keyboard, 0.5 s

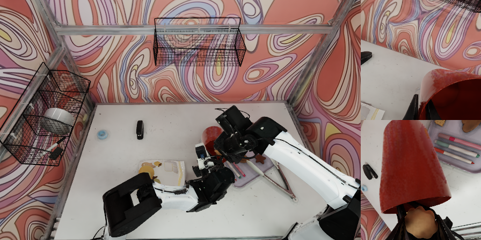R 140 652 393, -23 91 34, 71 40 -58, 40. L 82 697 427, -14 9 99, 94 -28 17, 11. Camera 890, -1 77 64, 100 1 0

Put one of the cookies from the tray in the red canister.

R> a4 f14 w5 x10 L> x10
